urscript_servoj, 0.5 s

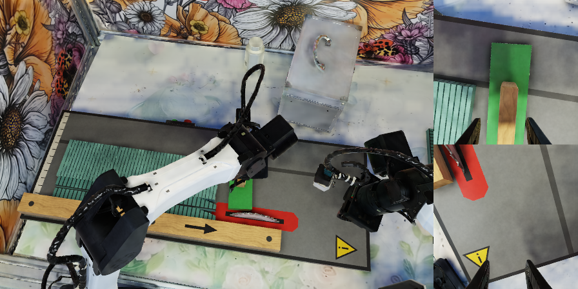R joints 15 68 53 -65 -12 -47, 198 -215 137, 12 25 -96, 89 -45 0, 37. L joints -51 113 92 -57 -17 -51, 304 6 113, 37 3 -93, 3 -100 -2, 47. Camera -37 37 896, 45 3 -89, 3 -100 -2
servoj([0.2689, 1.1795, 0.9263, -1.1362, -0.2106, -0.8251]) # right
rq_move(153) # right
servoj([-0.8821, 1.9689, 1.6049, -0.9878, -0.3005, -0.8841]) # left
rq_move(125) # left

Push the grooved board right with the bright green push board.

rq_move(154) # right
servoj([-0.8864, 1.9216, 1.5164, -0.8911, -0.3133, -0.8312]) # left
rq_move(124) # left
